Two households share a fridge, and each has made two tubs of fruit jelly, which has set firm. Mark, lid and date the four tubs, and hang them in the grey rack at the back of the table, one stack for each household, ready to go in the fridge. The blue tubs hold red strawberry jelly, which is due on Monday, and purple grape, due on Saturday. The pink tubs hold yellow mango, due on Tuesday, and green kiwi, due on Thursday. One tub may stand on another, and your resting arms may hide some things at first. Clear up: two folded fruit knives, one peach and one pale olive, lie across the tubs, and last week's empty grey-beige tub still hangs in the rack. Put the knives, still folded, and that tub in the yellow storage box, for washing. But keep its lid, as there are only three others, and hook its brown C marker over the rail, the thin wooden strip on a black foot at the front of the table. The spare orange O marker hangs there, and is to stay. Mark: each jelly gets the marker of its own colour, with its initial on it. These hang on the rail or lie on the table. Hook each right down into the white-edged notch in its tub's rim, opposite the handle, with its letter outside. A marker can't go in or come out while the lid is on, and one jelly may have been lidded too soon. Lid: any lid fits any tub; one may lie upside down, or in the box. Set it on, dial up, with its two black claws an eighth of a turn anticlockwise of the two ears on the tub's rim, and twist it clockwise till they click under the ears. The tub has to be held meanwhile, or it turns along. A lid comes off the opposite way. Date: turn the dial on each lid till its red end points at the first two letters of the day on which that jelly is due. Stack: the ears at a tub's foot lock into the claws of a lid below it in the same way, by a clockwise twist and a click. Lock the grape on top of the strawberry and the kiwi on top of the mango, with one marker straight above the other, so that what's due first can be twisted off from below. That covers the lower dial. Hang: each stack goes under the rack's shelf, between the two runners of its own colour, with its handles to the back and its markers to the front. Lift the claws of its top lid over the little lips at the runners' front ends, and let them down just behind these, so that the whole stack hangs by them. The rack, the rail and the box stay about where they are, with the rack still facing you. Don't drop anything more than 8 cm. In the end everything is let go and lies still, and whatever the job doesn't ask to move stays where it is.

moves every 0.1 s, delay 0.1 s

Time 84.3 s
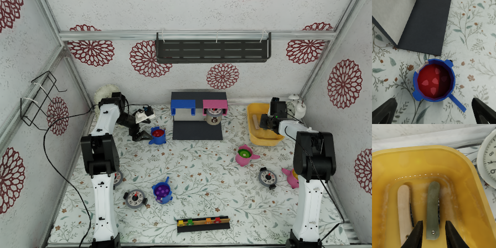C550 R605718427515571568598500479032 L460710406570570514519501402094

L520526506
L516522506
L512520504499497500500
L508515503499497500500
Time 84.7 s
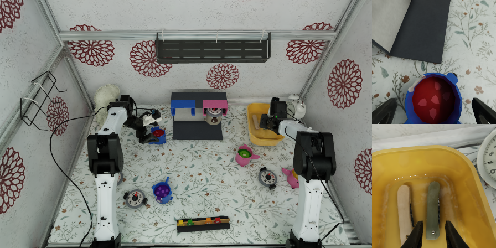C550 R605718427515571568598500479032 L467715407570570513516502401094

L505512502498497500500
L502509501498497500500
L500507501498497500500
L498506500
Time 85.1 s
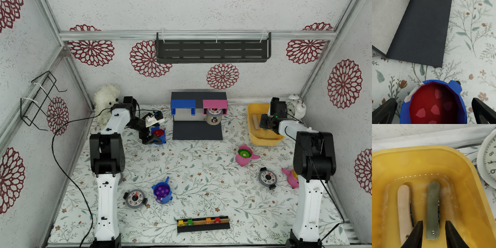C550 R605718427515571568598500479032 L470717408570570513517502402094

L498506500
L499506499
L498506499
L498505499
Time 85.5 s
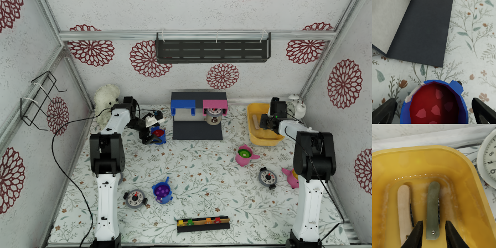C550 R605718427515571568598500479032 L470718408570570513518501402094

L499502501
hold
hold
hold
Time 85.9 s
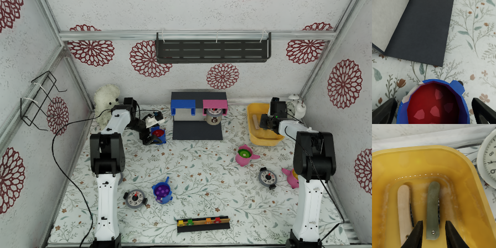C550 R605718427515571568598500479032 L470719408570570514519500402094

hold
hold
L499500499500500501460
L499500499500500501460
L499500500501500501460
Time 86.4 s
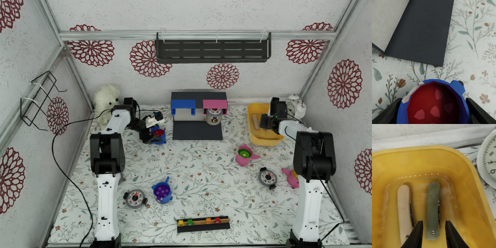C550 R605718427515571568598500479032 L470719408570570514520499402072

L499500500501500501460
L499500500501500501460
L499500500500500501460
L499476496
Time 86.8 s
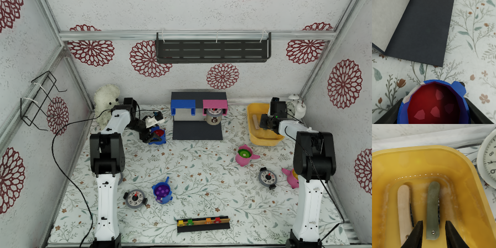C550 R605718427515571568598500479032 L470719407570570514520500402068

L498453492499500501490
L499434493501500501490
L501416499505500500490
L507414496511499499490
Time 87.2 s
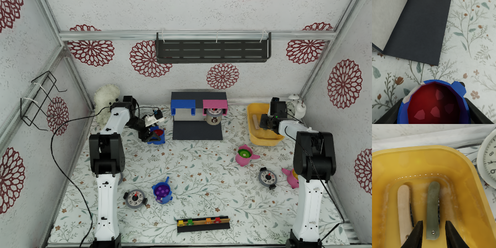C550 R605718427515571568598500479032 L469714406569571512520497402068

L512420488513498499490
L519438464512497498490
L525451455514496497490
L527476446513495497490
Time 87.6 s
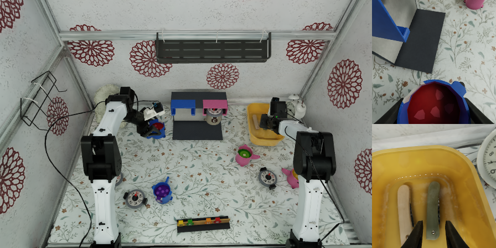C550 R605718427515571568598500479032 L472697398568571516521502402068

L526491448514494496490
L521511460512494496490
L516523471510495496490
L510530490507496497490
